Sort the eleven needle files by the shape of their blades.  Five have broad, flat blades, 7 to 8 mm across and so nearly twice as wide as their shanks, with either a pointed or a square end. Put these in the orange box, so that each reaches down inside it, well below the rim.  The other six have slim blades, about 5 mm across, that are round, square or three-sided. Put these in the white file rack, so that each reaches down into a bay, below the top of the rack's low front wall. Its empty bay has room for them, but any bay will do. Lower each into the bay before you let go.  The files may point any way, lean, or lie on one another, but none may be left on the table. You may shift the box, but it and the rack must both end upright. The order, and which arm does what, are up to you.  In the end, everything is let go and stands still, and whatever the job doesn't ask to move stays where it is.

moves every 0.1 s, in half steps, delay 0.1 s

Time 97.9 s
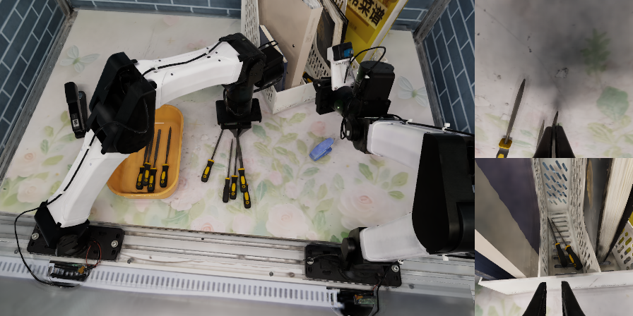C564 R546648375471547583595505531016 L493672352497600491599504511006

R477520422465508493500 L414412506501512494495
R470526416461510494500 L416416502503514494495
R470528416457512494500 L416420504505514493495
R468528421457514492500 L432426506509512491495
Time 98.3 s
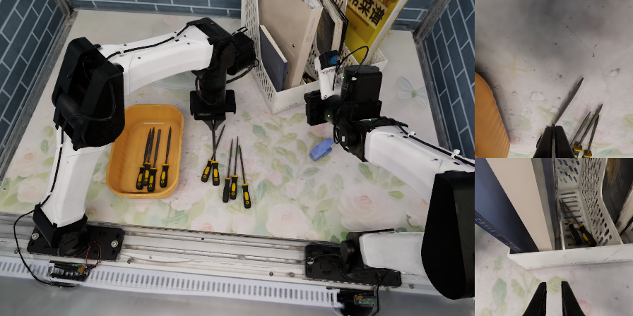C564 R539651364473562574595506530016 L479666352496599488600504508006

R465520427457516492500 L447432509511510491495
R462508435459518490500 L459440508513508493495
R462502439461520490500 L463444508513508493495
R462502441461522490500 L459444508516506495495
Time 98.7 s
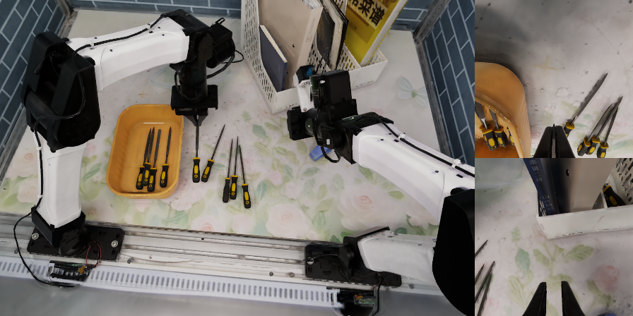C564 R528654353477577559596508527016 L472663353498599489600502505006

R462512439457524488500 L457444510518504494495
R460516438454524486500 L455444512520504494495
R460514438454522484500 L455446514520504494495
R462508437456522486500 L455448514520504494495
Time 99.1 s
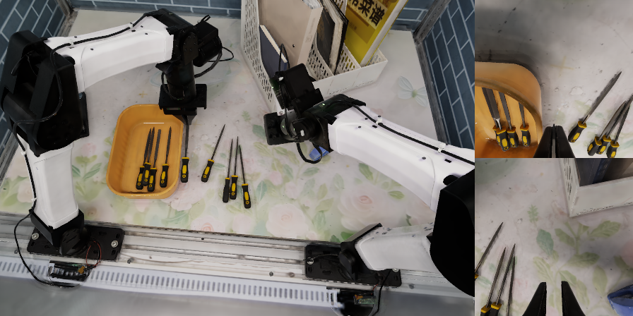C564 R517656345484589542598508521016 L465661353499600493600501504006

R462506437456522486500 L455450514522502496495
R464504433458522486500 L455452514522502496495
R461504431458520486500 L457454514522502496495
R465506429458518486500 L457456516522502496495
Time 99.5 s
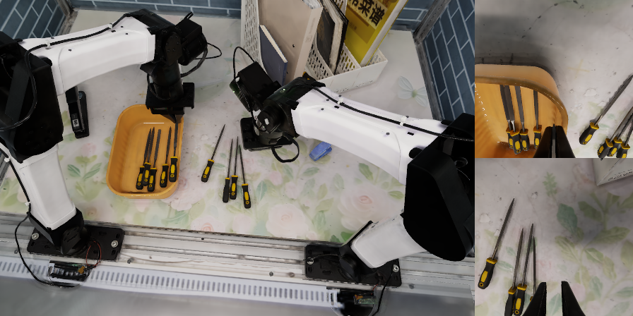C564 R507658337492597525599505514016 L459660354500600498600500504006

R470506435461518488500 L461458514522504496495
R483504443465516489500 L469458513520504496495
R491510453469514491500 L471458515522504496495
R496512462473512491500 L471460515520504496495
